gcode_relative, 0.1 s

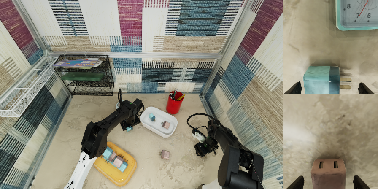R 243 -399 29, -1 0 -100, 37 -93 0, 67. L 421 46 31, 11 8 -99, 47 -88 -2, 80. Camera -44 -18 840, 69 -2 -73, -2 -100 1

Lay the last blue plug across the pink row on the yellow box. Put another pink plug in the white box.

T1 G91 G1 X0.0 Y0.0 Z0.0 A0.0 B0.0 C0.0 S66.1
T2 G91 G1 X0.1 Y0.5 Z-2.1 A0.0 B0.0 C0.0 S80.5
